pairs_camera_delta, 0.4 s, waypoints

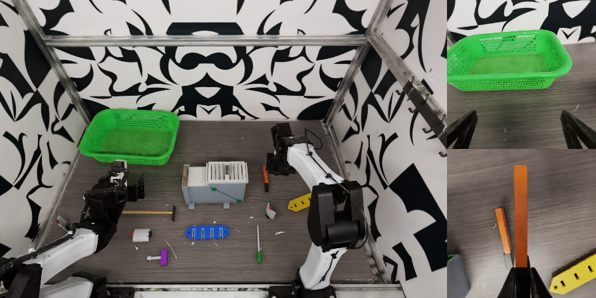R 199 78 932, 5 35 94, 99 11 -9, 13. L -327 92 867, 0 -56 83, 99 9 7, 90. Camera 884, 1 -62 -79

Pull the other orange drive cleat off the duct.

R: position x=+18 y=+22 z=+37 rotation rx=+3.3 ry=-1.8 rz=-0.8 grip=-13 | L: position x=+0 y=+0 z=+0
